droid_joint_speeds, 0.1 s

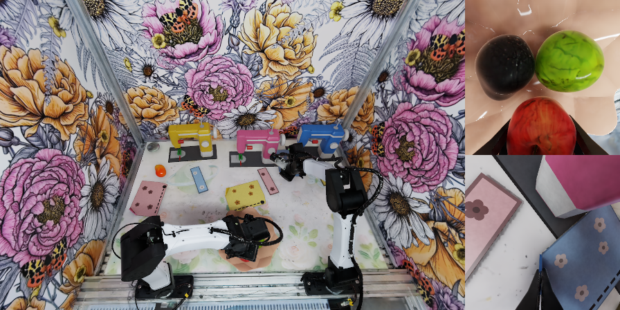R joints 8 124 83 -21 -6 -44, 497 -210 21, 45 17 -88, 74 -61 26, 3. L joints -70 91 58 -46 0 -53, 101 15 69, 6 -18 -98, -31 -94 15, 64. Camera -136 68 912, 64 -2 -76, -2 -100 0

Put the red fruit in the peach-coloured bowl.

[0.00, 0.00, 0.00, 0.00, 0.00, 0.00, 1.00, 0.01, 0.01, 0.02, -0.02, 0.02, 0.04, 0.17]
